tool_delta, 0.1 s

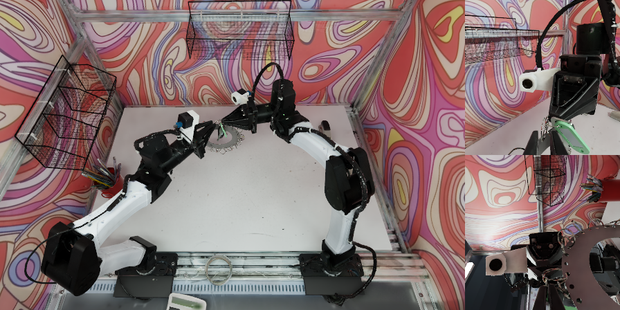R -31 595 530, -98 1 -22, 2 100 -2, 2. L -77 593 509, 72 -7 70, 70 5 -71, 10. Camera 937, -2 83 56, 100 2 0

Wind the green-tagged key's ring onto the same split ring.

R500500500500500500498 L488500499500468499499
